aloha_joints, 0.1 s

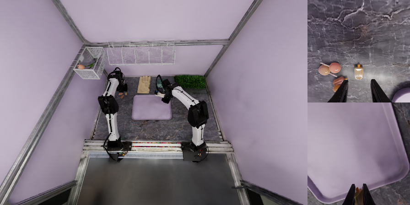R joints 28 122 102 -63 -8 -38, 383 -78 85, 4 19 -98, 91 -42 -4, 14. L joints 2 145 134 -71 0 -6, 518 328 49, 12 0 -99, 15 -99 1, 35. Camera 0 0 850, 44 3 -90, 1 -100 -3
[0.041, 2.529, 2.342, -1.247, -0.003, -0.110, 0.39, 0.484, 2.135, 1.787, -1.096, -0.139, -0.669, 0.16]

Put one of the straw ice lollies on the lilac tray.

[0.041, 2.529, 2.342, -1.247, -0.003, -0.110, 0.37, 0.581, 2.082, 1.676, -1.014, -0.107, -0.702, 0.13]
